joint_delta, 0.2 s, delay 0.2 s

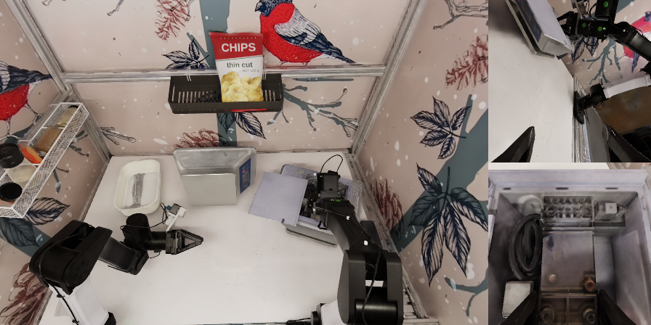R joints -4 83 53 -23 10 13, 371 -366 118, 57 -22 -79, -37 -93 0, 57. L joints -17 105 24 70 73 -49, 249 57 121, 0 -100 -7, -52 -6 85, 65. Camera -125 -85 900, 67 -1 -74, -3 -100 -1

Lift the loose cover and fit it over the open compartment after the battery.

R546352385394459483459 L500500500500500500499
